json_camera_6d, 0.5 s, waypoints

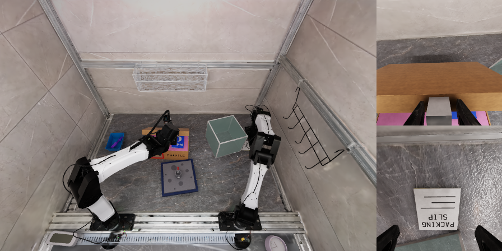R 409 101 1025, 8 64 77, -3 77 -64, 94. L -106 44 848, 2 -25 97, 100 4 -1, 39. Camera 905, 1 -65 -76
{"right": {"position": [0.409, 0.101, 1.025], "rotation": [0.996, -0.032, -0.079, -0.026, 0.769, -0.639], "gripper": 0.094}, "left": {"position": [-0.106, 0.044, 0.848], "rotation": [0.033, -0.969, -0.246, 0.999, 0.037, -0.012], "gripper": 0.039}}

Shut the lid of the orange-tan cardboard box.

{"right": {"position": [0.409, 0.101, 1.025], "rotation": [0.996, -0.033, -0.079, -0.026, 0.769, -0.639], "gripper": 0.095}, "left": {"position": [-0.106, 0.044, 0.848], "rotation": [0.033, -0.969, -0.246, 0.999, 0.037, -0.012], "gripper": 0.026}}
